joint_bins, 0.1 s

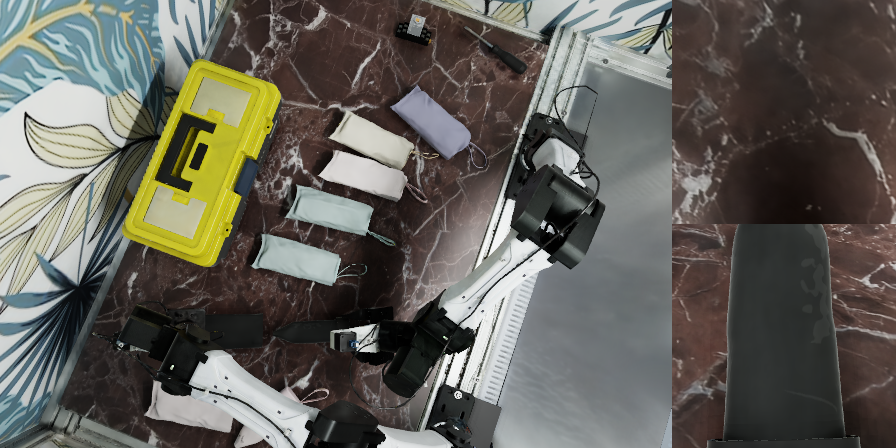R joints 73 129 87 -13 38 38, 251 172 34, 71 26 -66, 36 -93 2, 52. L joints -5 139 122 -53 -10 -25, 553 288 46, 33 15 -93, 37 -93 -2, 55. Camera 312 72 909, 4 -11 -99, -94 -35 0

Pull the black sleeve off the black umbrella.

128 128 128 128 128 128 33 128 128 128 128 128 128 39
